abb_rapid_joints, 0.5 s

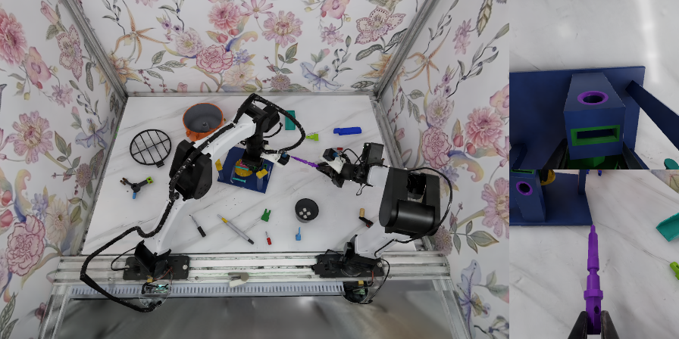R joints -14 92 37 -5 -53 -66, 329 -243 66, 47 71 -52, 87 -46 17, 11. L joints -41 139 129 -83 7 69, 334 -13 71, -12 -6 -99, -94 33 10, 38. Camera -159 4 903, 50 -1 -87, -1 -100 0
T_ROB_R: MoveAbsJ [-13.7,92.0,36.8,-4.6,-53.1,-65.9], vmax, fine, tool0;
T_ROB_R: g_MoveTo 11.4;
T_ROB_L: MoveAbsJ [-41.2,139.2,129.5,-83.2,7.4,68.8], vmax, fine, tool0;
T_ROB_L: g_MoveTo 37.9;

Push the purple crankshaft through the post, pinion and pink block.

T_ROB_R: MoveAbsJ [-3.9,79.5,21.8,8.8,-52.0,-69.4], vmax, fine, tool0;
T_ROB_R: g_MoveTo 0.0;
T_ROB_L: g_MoveTo 0.0;
